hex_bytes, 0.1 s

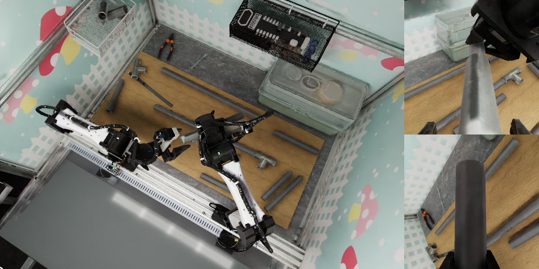R 76 918 356, 22 68 70, 27 65 -71, 27. L -71 907 294, 85 28 45, 46 4 -89, 60. Camera 1206, 0 95 32, 100 0 0

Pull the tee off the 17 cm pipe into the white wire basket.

800800800800800800FFF7FE7FE81D800800800678
